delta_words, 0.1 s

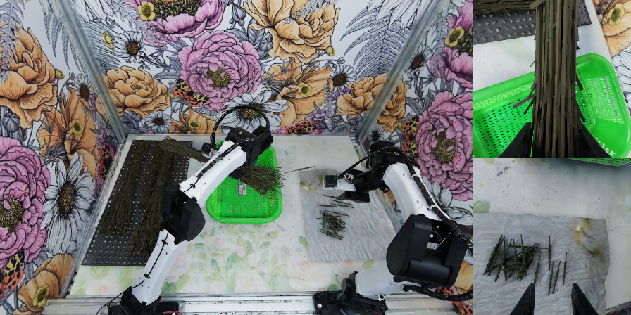R 364 706 462, -32 91 27, 4 -27 96, 37. L -21 684 553, -36 82 46, 34 -34 88, 46. Camera 865, 2 76 65, 100 -2 0

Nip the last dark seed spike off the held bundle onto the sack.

R left 23 up 39 away 44 ccw 8 open 1 L left 1 up 5 away 2 tipaway 1 ccw 1 tipright 1 close 43
